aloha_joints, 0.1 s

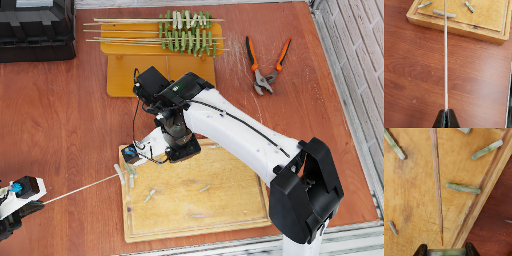R joints 42 113 94 -72 1 -71, 280 -60 102, -1 -1 -100, 93 37 -1, 34. L joints 16 53 31 -61 45 81, 161 227 105, 27 -65 -71, -93 -38 0, 1. Camera -4 -5 872, 40 -11 -91, -5 -99 10
[0.287, 0.925, 0.534, -1.068, 0.778, 1.421, 0.01, 0.733, 1.965, 1.634, -1.248, 0.014, -1.234, 0.38]

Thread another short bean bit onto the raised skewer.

[0.287, 0.925, 0.535, -1.068, 0.778, 1.421, 0.00, 0.736, 1.966, 1.654, -1.259, 0.010, -1.246, 0.35]
